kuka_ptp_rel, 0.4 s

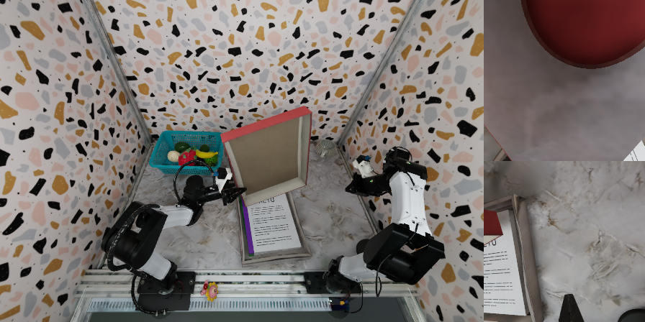R joints -29 82 80 -75 -25 -21, 281 -377 211, 38 27 -88, -3 -95 -30, 0. L joints -24 89 31 59 49 -7, 295 35 208, 29 -96 1, -95 -29 10, 43. Camera -136 54 862, 65 -2 -76, 0 -100 2

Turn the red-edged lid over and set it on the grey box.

R: PTP_REL {A1 0.20, A2 0.11, A3 0.10, A4 -0.15, A5 0.22, A6 0.18}
L: PTP_REL {A1 0.00, A2 -0.09, A3 0.00, A4 -0.15, A5 -0.08, A6 45.33}
L: GRIP(0.0)
